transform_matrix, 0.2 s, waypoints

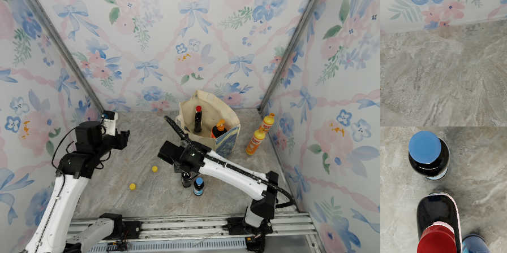R 218 -22 252, 43 3 -90, 8 -100 0, 58. L 328 254 344, 84 -15 -52, -18 -98 -1, 56. Camera -90 -32 918, 61 -1 -80, -3 -100 -1
right matrix: 0.898 0.077 0.433 0.218 0.070 -0.997 0.032 -0.022 0.434 0.001 -0.901 0.252; gripper: 0.058
left matrix: 0.513 -0.183 0.839 0.328 -0.101 -0.983 -0.153 0.254 0.853 -0.006 -0.523 0.344; gripper: 0.056

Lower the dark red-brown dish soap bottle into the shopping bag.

right matrix: 0.913 0.068 0.403 0.208 0.066 -0.998 0.019 -0.021 0.403 0.009 -0.915 0.240; gripper: 0.060
left matrix: 0.512 -0.183 0.839 0.328 -0.101 -0.983 -0.153 0.254 0.853 -0.006 -0.522 0.344
